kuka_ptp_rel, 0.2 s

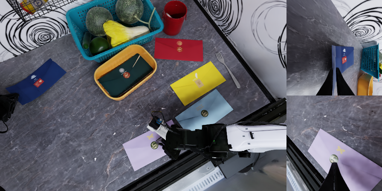R joints 61 70 21 -5 -1 35, 140 -59 43, 29 52 -80, 49 -80 -34, 0. L joints 14 134 95 -15 33 -28, 564 352 47, 62 -41 -67, 27 -70 67, 10. Camera 138 11 743, 26 -14 -96, -48 -88 0

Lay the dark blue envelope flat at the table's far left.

R: PTP_REL {A1 0.00, A2 0.00, A3 0.00, A4 0.10, A5 0.00, A6 0.00}
L: PTP_REL {A1 0.35, A2 -0.48, A3 -0.72, A4 0.52, A5 0.26, A6 0.03}
L: GRIP(31.9)
